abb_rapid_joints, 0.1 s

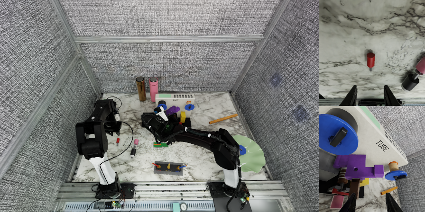R joints 58 114 90 -40 69 13, 362 -16 195, 88 -36 -32, -2 -69 73, 41. L joints 7 109 84 -76 -1 7, 304 345 86, -20 -1 -98, -1 -100 1, 38. Camera -118 64 887, 63 0 -78, -1 -100 -1
T_ROB_R: MoveAbsJ [58.3,114.5,90.0,-39.8,69.0,12.7], vmax, fine, tool0;
T_ROB_R: g_MoveTo 41.0;
T_ROB_L: MoveAbsJ [7.0,109.3,84.1,-76.4,-0.7,7.1], vmax, fine, tool0;
T_ROB_L: g_MoveTo 38.2;

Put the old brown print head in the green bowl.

T_ROB_R: MoveAbsJ [60.5,120.2,94.1,-55.9,68.6,29.2], vmax, fine, tool0;
T_ROB_R: g_MoveTo 42.2;
T_ROB_L: g_MoveTo 39.4;
